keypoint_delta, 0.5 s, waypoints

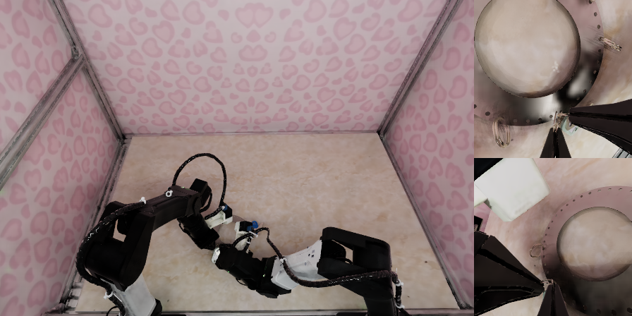R -58 846 342, -51 55 66, 78 62 8, 1. L -95 849 347, 32 93 -18, 59 -35 -73, 2. Camera 879, -1 77 64, 100 1 0

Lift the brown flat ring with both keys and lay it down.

R504475505508504502500499499 L471499467565467572571464566
